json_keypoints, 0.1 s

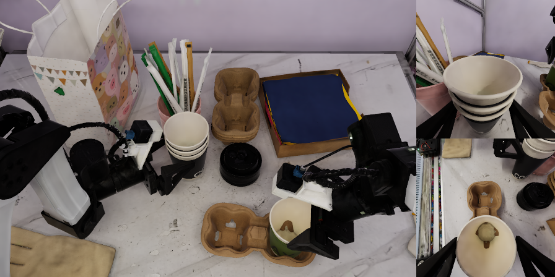R 191 -171 116, 10 61 -78, 98 -17 -1, 93. L 351 41 88, 53 -85 -7, -85 -53 2, 78. Camera -104 -30 722, 61 2 -79, 2 -100 -1
{"right": {"points": [178.9, -244.7, 209.8, 135.1, -161.5, 116.4, 246.0, -181.0, 114.9]}, "left": {"points": [287.6, 142.3, 96.2, 309.3, 14.8, 88.6, 392.1, 66.3, 86.7]}}

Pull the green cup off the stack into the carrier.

{"right": {"points": [169.5, -243.4, 233.2, 137.1, -157.2, 137.6, 248.0, -177.0, 149.3]}, "left": {"points": [287.6, 142.3, 96.3, 310.5, 15.5, 88.7, 390.9, 65.6, 86.9]}}
